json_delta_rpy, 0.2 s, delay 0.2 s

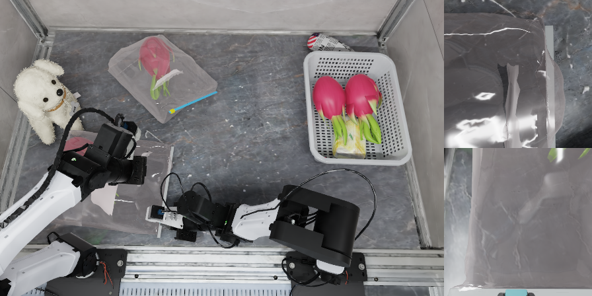R 107 112 14, 7 78 -63, 100 -7 1, 14. L 227 175 87, 32 -25 -91, -11 -97 23, 3. Camera -49 -31 909, 38 0 -92, 1 -100 1

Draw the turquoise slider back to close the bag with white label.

{"right": {"position": {"x": -8.7, "y": 0.5, "z": 0.0}, "rotation": {"roll": 0.1, "pitch": -0.1, "yaw": -0.1}, "grip": 0.13}, "left": {"grip": 0.01}}
